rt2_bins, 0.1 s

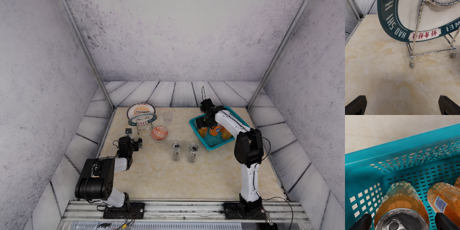R 477 -152 113, 36 6 -93, 18 -98 0, 75. L 384 325 81, 87 9 -48, 8 -100 -6, 88. Camera -125 53 898, 66 1 -75, 0 -100 -1

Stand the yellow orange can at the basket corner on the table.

0 128 128 128 128 128 128 39 128 128 128 128 128 128 0
